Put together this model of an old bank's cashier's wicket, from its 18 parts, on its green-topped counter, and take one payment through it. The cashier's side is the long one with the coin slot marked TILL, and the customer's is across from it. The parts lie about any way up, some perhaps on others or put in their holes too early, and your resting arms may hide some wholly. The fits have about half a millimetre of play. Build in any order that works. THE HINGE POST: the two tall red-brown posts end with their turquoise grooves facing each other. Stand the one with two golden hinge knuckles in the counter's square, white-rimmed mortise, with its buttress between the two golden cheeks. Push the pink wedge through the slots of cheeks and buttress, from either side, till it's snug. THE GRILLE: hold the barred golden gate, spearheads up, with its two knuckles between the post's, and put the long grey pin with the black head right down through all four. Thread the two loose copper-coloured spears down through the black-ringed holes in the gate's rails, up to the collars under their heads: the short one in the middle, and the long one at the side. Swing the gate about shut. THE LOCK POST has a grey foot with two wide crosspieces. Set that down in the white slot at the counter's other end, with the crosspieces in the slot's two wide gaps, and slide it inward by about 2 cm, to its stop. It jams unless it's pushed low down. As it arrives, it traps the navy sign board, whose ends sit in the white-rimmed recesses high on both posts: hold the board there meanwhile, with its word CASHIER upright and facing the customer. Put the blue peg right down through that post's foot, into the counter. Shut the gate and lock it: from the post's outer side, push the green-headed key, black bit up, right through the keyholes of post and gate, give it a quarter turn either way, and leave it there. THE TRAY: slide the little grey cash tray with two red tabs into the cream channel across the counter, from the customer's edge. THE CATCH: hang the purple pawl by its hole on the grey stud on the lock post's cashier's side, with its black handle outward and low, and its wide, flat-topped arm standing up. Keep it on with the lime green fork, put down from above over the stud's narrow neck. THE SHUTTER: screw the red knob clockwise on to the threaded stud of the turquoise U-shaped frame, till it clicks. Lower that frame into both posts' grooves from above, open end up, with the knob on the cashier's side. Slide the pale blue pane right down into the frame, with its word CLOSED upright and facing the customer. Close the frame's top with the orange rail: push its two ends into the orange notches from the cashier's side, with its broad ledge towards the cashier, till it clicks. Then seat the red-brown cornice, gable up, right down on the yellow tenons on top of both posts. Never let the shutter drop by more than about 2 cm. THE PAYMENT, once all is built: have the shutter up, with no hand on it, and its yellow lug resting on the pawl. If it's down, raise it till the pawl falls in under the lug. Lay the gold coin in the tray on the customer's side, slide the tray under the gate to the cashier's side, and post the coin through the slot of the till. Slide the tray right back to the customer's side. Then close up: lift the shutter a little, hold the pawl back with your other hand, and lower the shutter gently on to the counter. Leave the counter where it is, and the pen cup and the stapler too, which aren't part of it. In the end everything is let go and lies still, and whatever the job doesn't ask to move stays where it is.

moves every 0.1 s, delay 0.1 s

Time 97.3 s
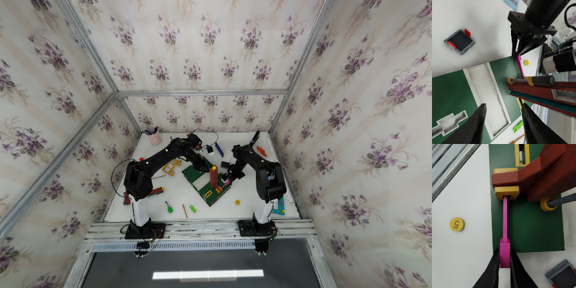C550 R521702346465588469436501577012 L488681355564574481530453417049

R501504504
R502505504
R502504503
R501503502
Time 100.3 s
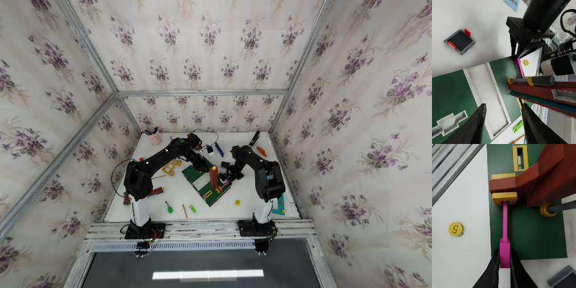C550 R520703345463587468437502577012 L488681355564574481530453417049

hold
R496499497
R492500494499499500490
R488499491
R487499491499498501490
R487499491
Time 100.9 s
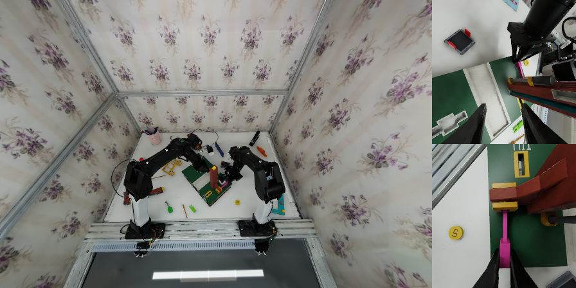C550 R517703343464587467436502576011 L488681355564574481530453417049

R488499492499499501490
R489499492
R487500490497499502490
R486500489496499503490
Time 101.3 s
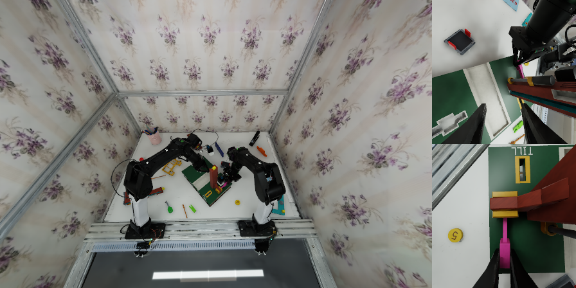C550 R515703342466588468434502575011 L488681355564574481530453417049

R487500490496499503490
R490500493497499502490
R493500495
R495500496
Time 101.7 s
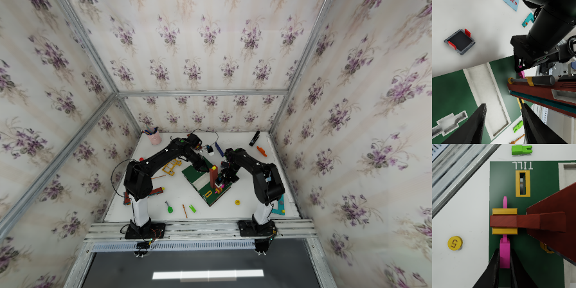C550 R512703339465587466433502574012 L488681355564574481530453417049

R496500497
R496500498
R496500498
R496500498
R496500498
R496501498
R496500498
R497500498
R497500498
R497500498
R497500498
R497500498
R498500499499500501514 L496501502494493501492
R500500500500500500511 L493502504489487503492
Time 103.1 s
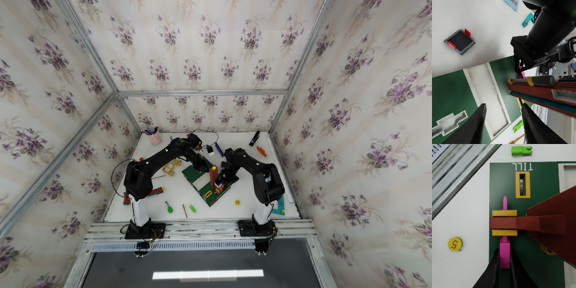C550 R512703339465587465433503574012 L488681355564574481531452418046

R500500500500500500509 L490503506485482504495
R506501503 L488504507483479505500
R515495511 L485504508482477505500
R523489517502500498500 L484505508481477505500
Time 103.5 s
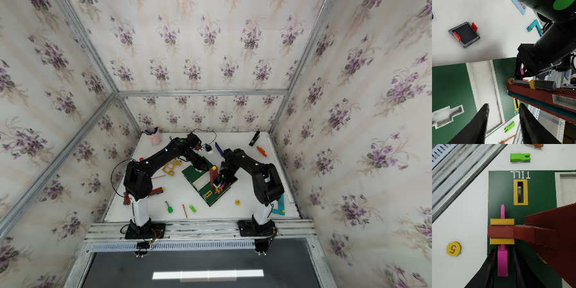C550 R509702338463586464433502574022 L487681356564574482544445429042

R528483522 L484505507480477505500
R532480524 L484506506480477505500
R530481517498506500500 L484506505479477505500
R527482510496512502500 L483506505479477505500
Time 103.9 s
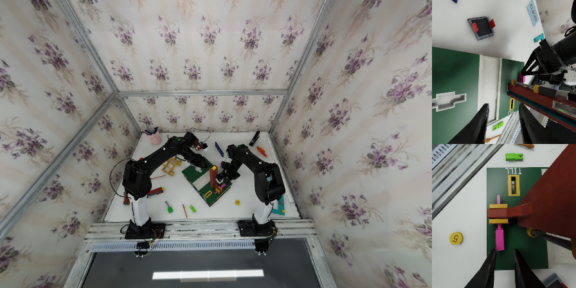C550 R513697343460586467435499576022 L483680359565574484559437450041

R525481502494517505500 L483506504479477505500
R521476501494519507500 L483507505479477504500
R520472499495520509500 L483507505479477504500
R519472499495521510500 L483507504478476504500
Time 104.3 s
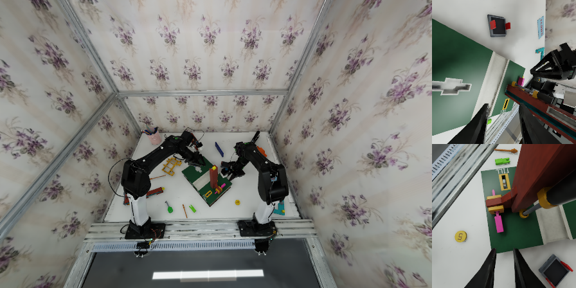C550 R518692346450581471448498585022 L480680362566574486570433475041

R519473498495521510500 L482507504478476504500
R518474498494521511500 L482507504478477504500
R517473499495521511500 L482507504478477504500
R517473499495521512500 L482507504478477504500
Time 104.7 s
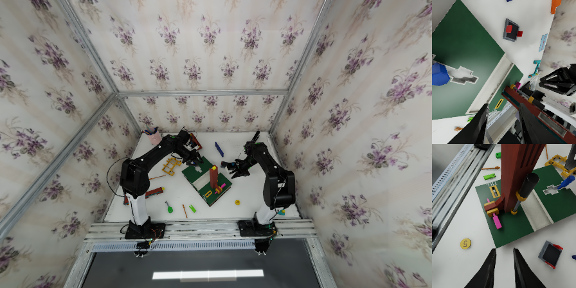C550 R522684347435573481468496595022 L476680364567573488574433502041

R517472499495521512500 L482508505478477504500
R518472499495521513500 L482509505478477504500
R518472499495521513500 L483509505478477504500
R518472498496521513500 L483510505478477503500
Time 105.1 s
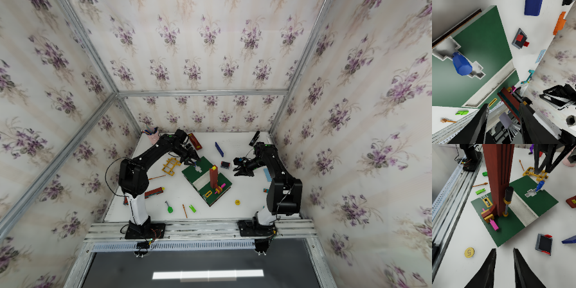C550 R527675348421562495492497600022 L472681367568573491571438533041

R517471498496521514500 L483509505478477503500
R517471498497520514500 L482510505477477503500
R518471499497520515500 L482511505477477503500
R518471499497520515500 L482511505477477503500
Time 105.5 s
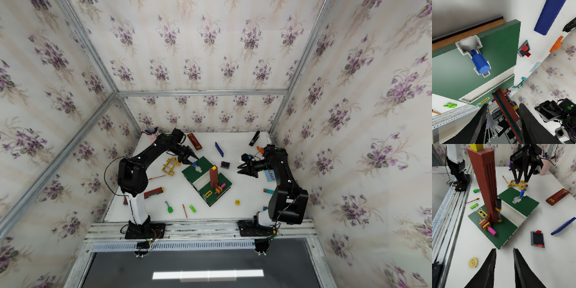C550 R531667348415551509510499599022 L468681370568573492564445554041

R519471498498520515500 L482509504477477503500
R519470497498520516500 L482508504477477502500
R514479497499514511500 L482508504477477502500
R509488498498508506500 L482509505477476502500
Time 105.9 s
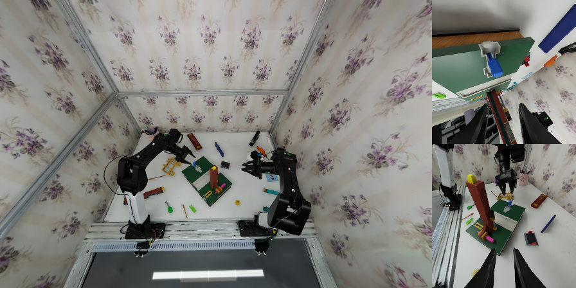C550 R536659347411538526530504595022 L464682372569572494551458575041

R506495499498504503500 L482508504477476502500
R506499500499503501500 L482508504477477502500
R506500500 L482508504477477502500
R506501500 L482508503477477501500
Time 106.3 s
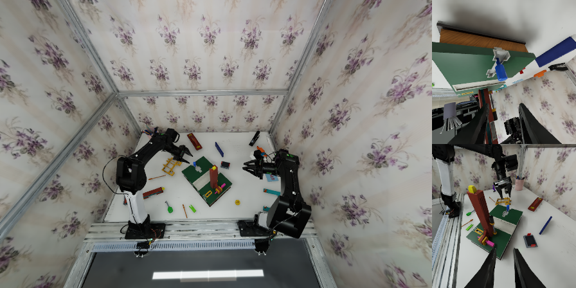C550 R536657347410533529533506594022 L460683375569572496533473590041

R505501500 L483505504477476501500
R504501499 L483504504478476501500
R503501499 L490507501482482501500
L497509499487489500500
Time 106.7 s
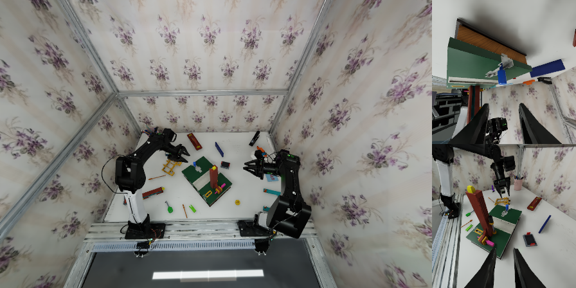C550 R537657347411533530534507594022 L455684377570572498513490599041

L501511497491494500500
L503513497493496500500
L503515496494497501500
L504516495494498501500
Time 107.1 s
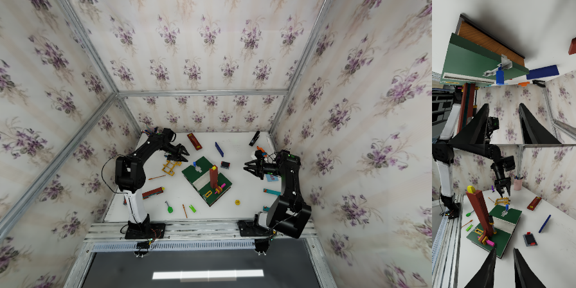C550 R537657347411533530534507594022 L455684379570571500506495600041

L505516494494498501500
L503514494495499501500
L500513494495499501500
L498511494495499501500
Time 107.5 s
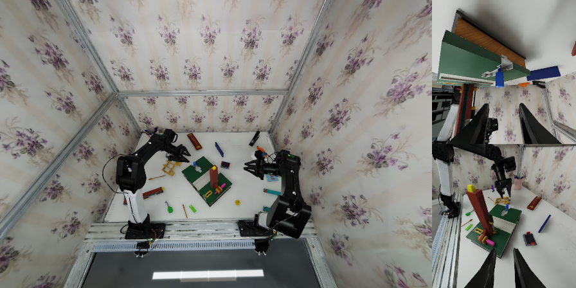C550 R537657347411534530534506594022 L457686379571571499506495600041

L498511494495499501500
L497511494495499501500
L497511493495499501500
L498509494495499501500
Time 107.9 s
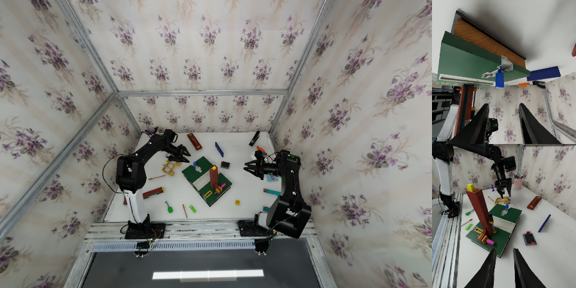C550 R537657347411534530534506594022 L457687378570571499506496600041

L498506497497499501500
L499502499
hold
hold
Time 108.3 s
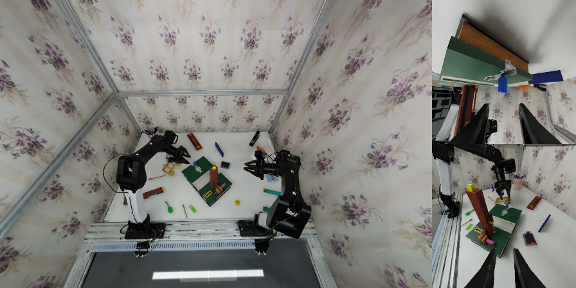C550 R537657347411534530534506594022 L457688377570571497505499600041

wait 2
L502504499499499499500
L505508498
L507511499500498497500
L510509501502499496500
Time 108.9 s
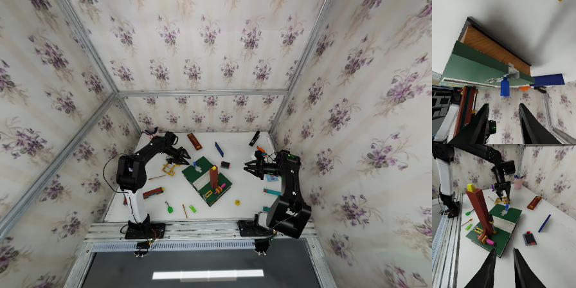C550 R537657347411534530534506594022 L457691376570571496504502600041

L514507503503499496500
L516503505504500496500
L517502506504500497500
L513500505504500497500
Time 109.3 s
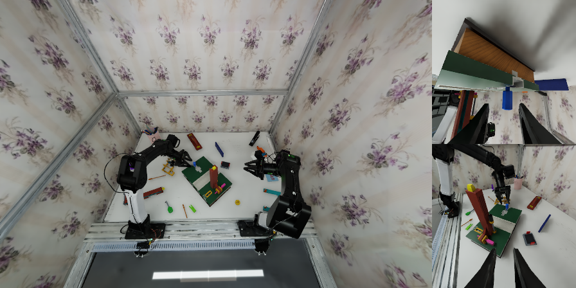C550 R537657347411534530534506594022 L460695375571570496502503600041

L511501505503500498500
L509502504502500498500
L510503504502501498500
L509503503
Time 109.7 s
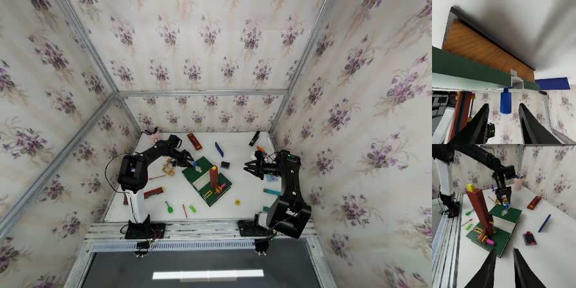C550 R537657347411534530534506594022 L462696376571570497502502600041

L509505502
L509505502
L508503502
L506501502
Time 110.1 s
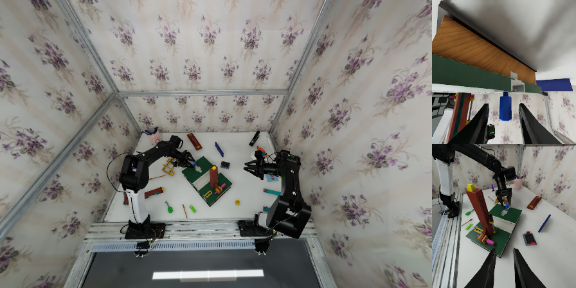C550 R537657347411534530534506594022 L464698376572570497503502600041

L505500502
L504499502
L504499502502500499460
L504499502502500499460
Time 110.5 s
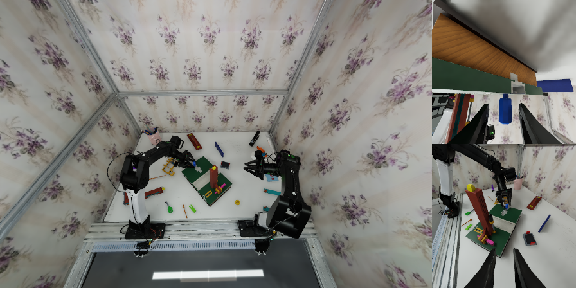C550 R537657347411534530534506594022 L464698376572570497502502600030

L503499501502500499482
L503499500501501499485
L502499499501501499485
L502499499501501499485
L502499499
L502499499
L502499499
L502499499
L502499499
L502499499
L502499499
L502499499
L502499499
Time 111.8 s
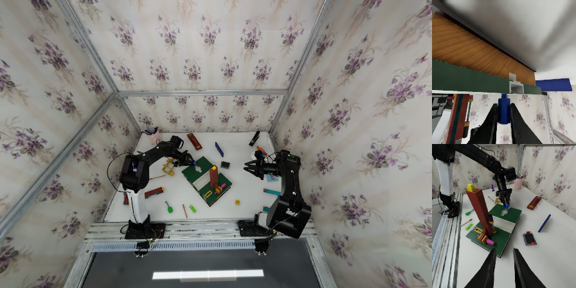C550 R537657347411534530534506594022 L464698376572569498502501600016

L502499499
L502499499
L502499499
L502499499
L501494499
L500489499
L501484499
L501479500
L501474500
L502469500502502499490
L502466500503502499490
L502465499504502499490
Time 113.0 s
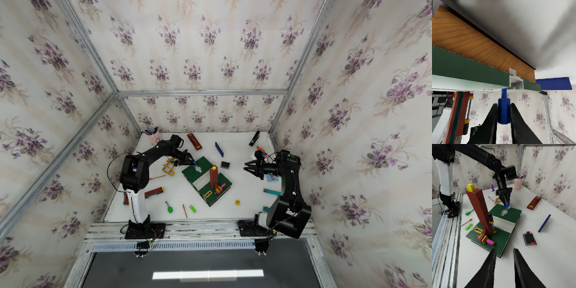C550 R537657347411534530534506594022 L465696376572570497502502600016

L500471499504502499490
L499474500504501499490
L498476502504501499490
L498477503505501498490
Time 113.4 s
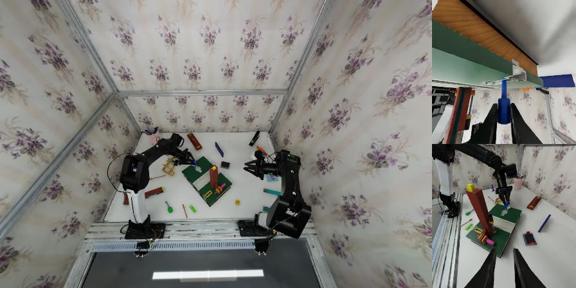C550 R537657347411534530534506594022 L465693375571570495503503600016

L498477503505501498490
L498479503505501498490
L498481503505500499490
L499486503504500499490
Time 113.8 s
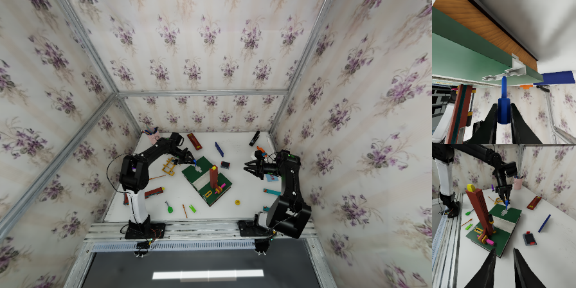C550 R537657347411534530534506594022 L466689376572569496505500600016

L499494501
hold
L499504500
L499504501
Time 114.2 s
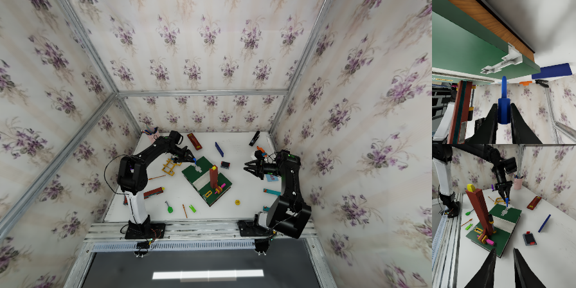C550 R537657347411534530534506594022 L466687376573569498505498600016

L499504501
L499504501
L499503500
L499503501
L499503500
L499503500
L500503500
L497497487503503506490
L495491473507506512490
L494490472507506513490
L492487466510507516490
L489490465511508519490
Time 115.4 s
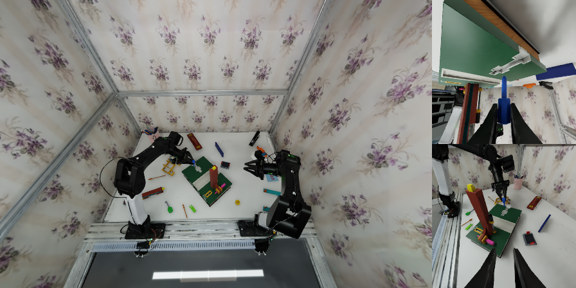C550 R537657347411534530534506594022 L465685371567574498509494599016

L483500461511509523490
L480503462511510525490
L476507467512510526490
L474509470513510526490
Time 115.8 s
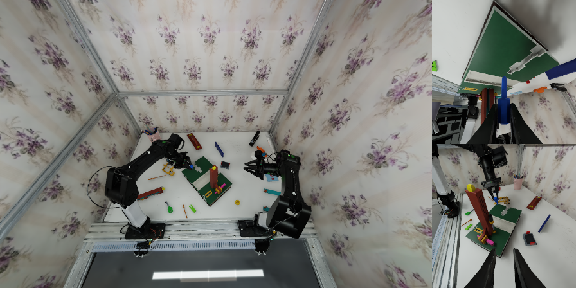C550 R537657347411534530534506594022 L462683359553585501521486597016

L472511475513510526490
L471511478514510526490
L471511483515510526490
L470512485515511526490
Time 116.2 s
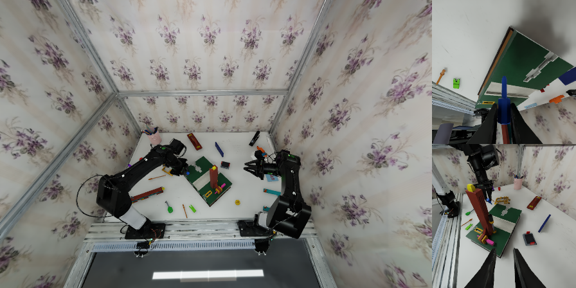C550 R537657347411534530534506594022 L456686349532595506536482591016

L470513490516511526490
L470513494516511526490
L472513498517511525490
L474512502518512525490
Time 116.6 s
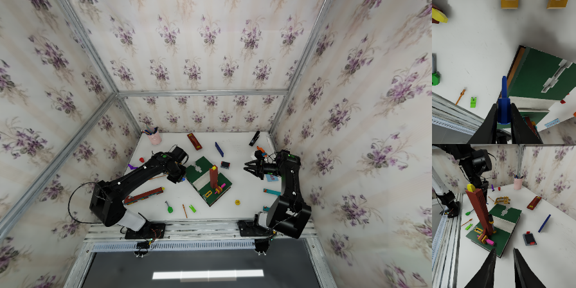C550 R537657347411534530534506594022 L450691343512598513551483584016

L475511505518512525490
L476511508519512524490
L478511511520512524490
L479511513520512524490
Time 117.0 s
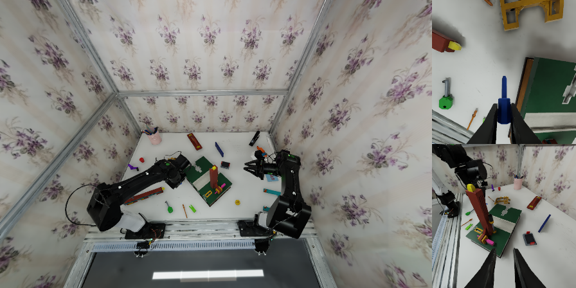C550 R537657347411534530534506594022 L444698341494597524565486574016

L482511515521512524490
L484512517521511523490
L486512517521510522490
L488510517519509520490
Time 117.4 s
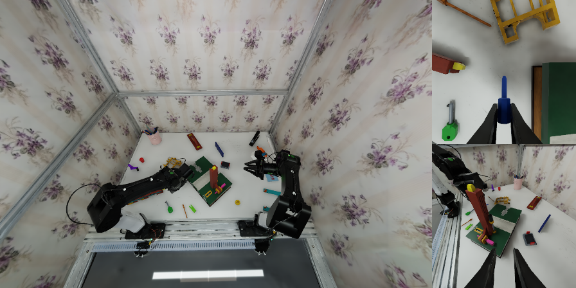C550 R537657347411534530534506594022 L440704342479590538577490564016

L491505515516506516490
L492504514514505514490
L493503512513505513490
L492505510512505513490
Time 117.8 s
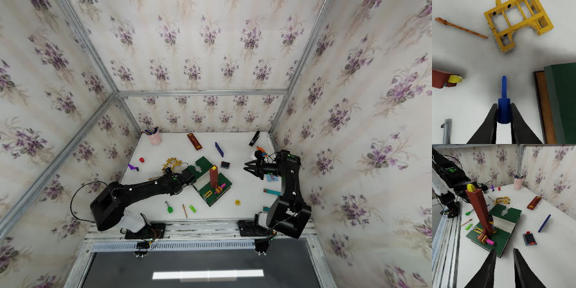C550 R537657347411534530534506594022 L439708344473583548581493558016

L493502508510503511490
L494501508509503510490
L494501508510503510490
L493504506509503511490
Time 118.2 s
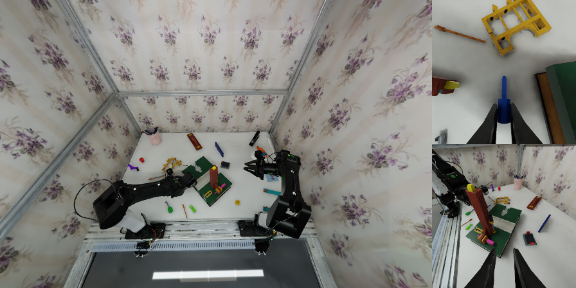C550 R537657347411534530534506594022 L438710344470579553584495555016

L492504505509503511490
L494500506508502509490
L495497506507501507490
L495495506506501506490
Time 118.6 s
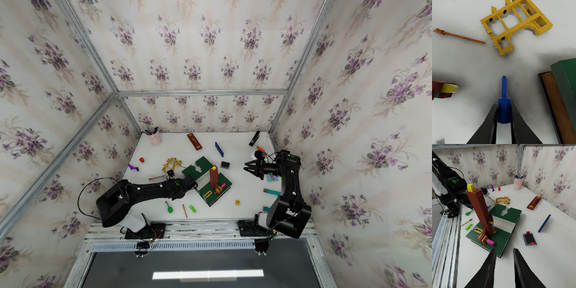C550 R537657347411534530534506594022 L437712344468577555585497553016

L495495504506501506490
L495496504505501506490
L494496503505500506490
L495496503504500506490
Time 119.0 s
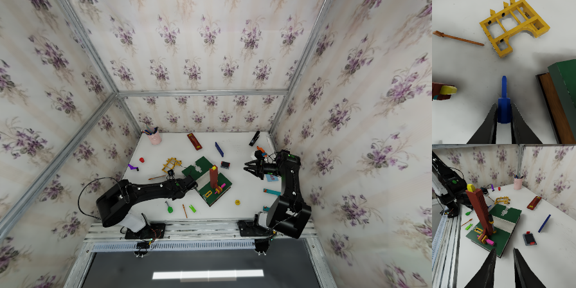C550 R537657347411534530534506594022 L437712345468575557585497552016

L496497502503500504490
L497498501502500503490
L498499500
hold
